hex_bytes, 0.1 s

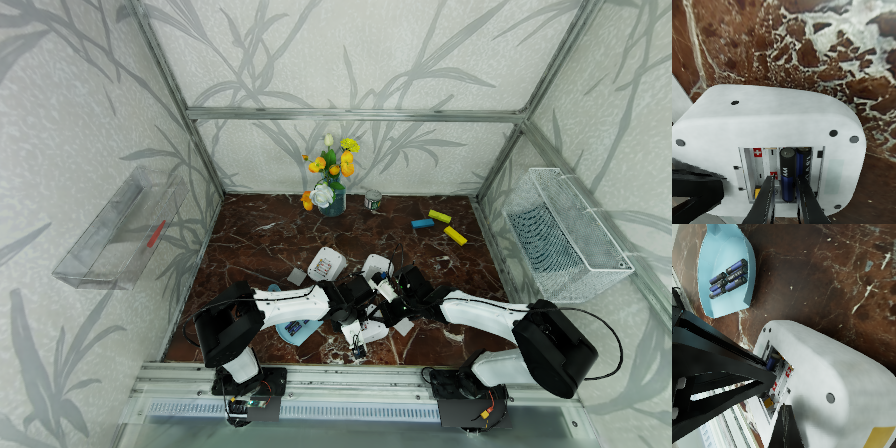R 110 830 300, -71 70 0, 59 61 53, 0. L 59 845 289, 32 94 8, -91 33 -25, 16. Camera 892, 0 78 62, 100 0 0

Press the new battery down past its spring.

800800800800800800FFF80D80280F7FB80E818BEF
